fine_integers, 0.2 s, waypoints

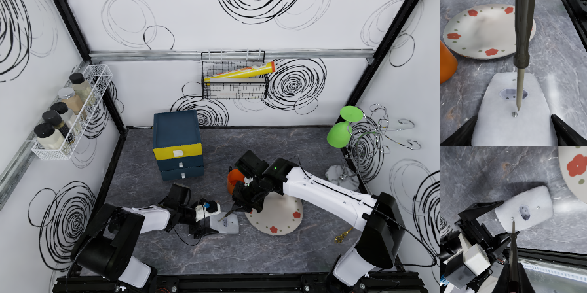R 213 12 171, -3 45 -89, -35 -84 -41, 9. L 214 86 56, 6 -83 -56, -100 -7 0, 81. Camera -119 74 886, 64 -1 -77, -1 -100 1
21322,1198,17106,-26475,4626,1555,901,21363,8638,5625,16951,-15847,9017,8107

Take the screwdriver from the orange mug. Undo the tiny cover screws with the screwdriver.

21627,857,18086,-26288,4642,1405,0,21400,8848,5442,17133,-15821,8901,7427
